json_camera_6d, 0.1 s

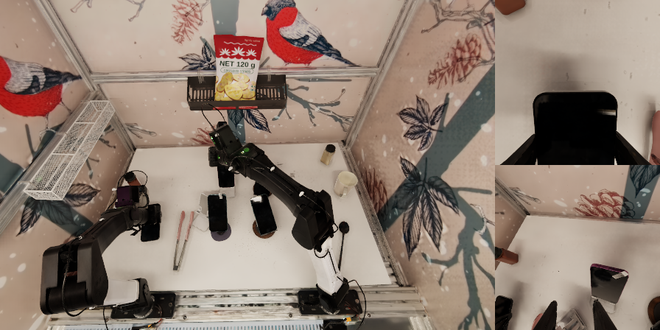R -112 -37 847, -40 -10 91, 92 -7 39, 35. L -390 205 922, -3 21 98, 99 -13 6, 71. Camera 902, -2 -63 -78
{"right": {"position": [-0.112, -0.037, 0.847], "rotation": [-0.024, -0.993, -0.115, 0.917, -0.067, 0.393], "gripper": 0.035}, "left": {"position": [-0.390, 0.205, 0.922], "rotation": [-0.140, -0.969, 0.202, 0.990, -0.131, 0.057], "gripper": 0.071}}

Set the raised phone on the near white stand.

{"right": {"position": [-0.126, -0.045, 0.806], "rotation": [-0.092, -0.991, -0.102, 0.786, -0.135, 0.603], "gripper": 0.035}, "left": {"position": [-0.363, 0.151, 0.886], "rotation": [0.004, -1.000, 0.004, 0.999, 0.004, -0.032], "gripper": 0.055}}
